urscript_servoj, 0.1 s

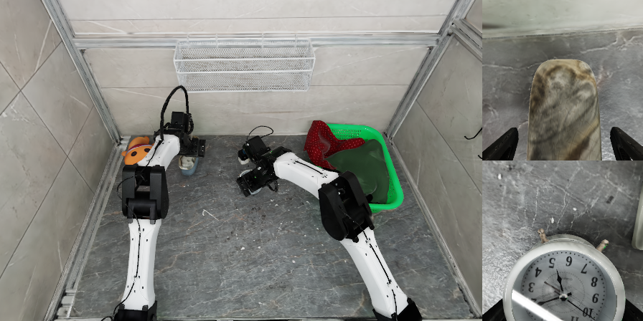R joints 35 143 119 -44 0 0, 475 16 29, 31 21 -93, 55 -83 0, 91. L joints -4 146 126 -37 1 0, 624 260 52, 54 -4 -84, -8 -100 0, 91. Camera -118 61 860, 65 0 -76, -1 -100 -1
servoj([0.6100, 2.4944, 2.0775, -0.7723, -0.0011, 0.0050]) # right
rq_move(3) # right
servoj([-0.0763, 2.5481, 2.1994, -0.6482, 0.0134, 0.0052]) # left
rq_move(3) # left

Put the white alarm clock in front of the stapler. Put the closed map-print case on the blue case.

servoj([0.6110, 2.2861, 1.9089, -0.7934, 0.0018, 0.0076]) # right
rq_move(0) # right
servoj([-0.0758, 2.3740, 2.0912, -0.7514, 0.0102, 0.0091]) # left
rq_move(0) # left
